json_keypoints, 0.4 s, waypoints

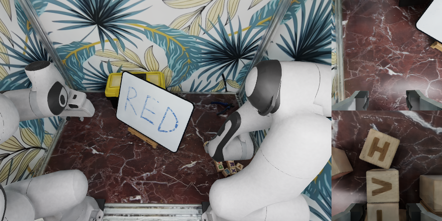R 308 -348 26, -1 -1 -100, 20 -98 0, 45. L 329 354 263, 0 0 -100, 0 -100 0, 44. Camera -102 -45 882, 62 0 -79, 2 -100 2
{"right": {"points": [309.8, -347.0, 145.9, 301.7, -316.0, 25.8, 314.9, -379.8, 26.1]}, "left": {"points": [328.4, 353.4, 382.8, 329.0, 322.1, 262.6, 329.1, 385.8, 262.9]}}

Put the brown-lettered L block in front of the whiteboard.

{"right": {"points": [309.2, -345.5, 141.9, 302.4, -312.7, 21.9, 316.8, -378.0, 21.9]}, "left": {"points": [328.5, 353.3, 382.7, 329.0, 322.2, 262.6, 329.1, 385.6, 262.9]}}
